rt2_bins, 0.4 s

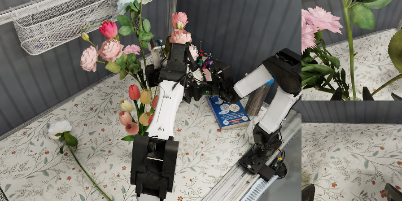R 387 -280 109, 88 30 -37, 27 -95 -14, 93. L 402 -114 288, 84 -24 -49, -31 -95 -7, 27. Camera -115 385 891, 50 -48 -72, -69 -72 0

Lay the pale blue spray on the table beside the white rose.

0 128 128 128 128 128 128 0 128 128 128 129 128 127 178
